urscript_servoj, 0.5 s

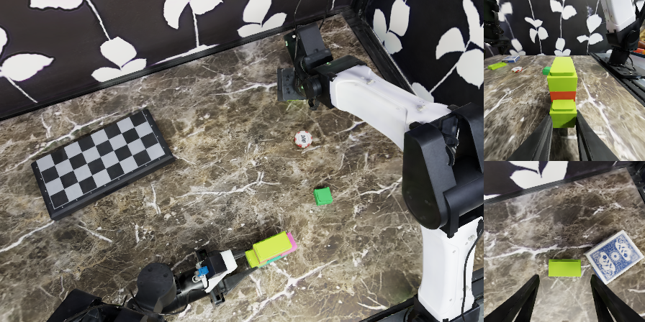R joints 6 126 95 -27 11 18, 545 -298 60, 54 -16 -83, -29 -96 0, 71. L joints -40 127 30 83 47 10, 220 -43 43, 4 -99 -16, -100 -4 2, 31. Camera 137 -8 759, 37 -13 -92, -36 -93 -1
servoj([0.0961, 2.1932, 1.6539, -0.4638, 0.1965, 0.3092]) # right
rq_move(61) # right
servoj([-0.7050, 2.2089, 0.5203, 1.4414, 0.8166, 0.1762]) # left
rq_move(171) # left

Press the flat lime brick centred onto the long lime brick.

servoj([0.0951, 2.2355, 1.6257, -0.3939, 0.1931, 0.3067]) # right
rq_move(58) # right
rq_move(194) # left
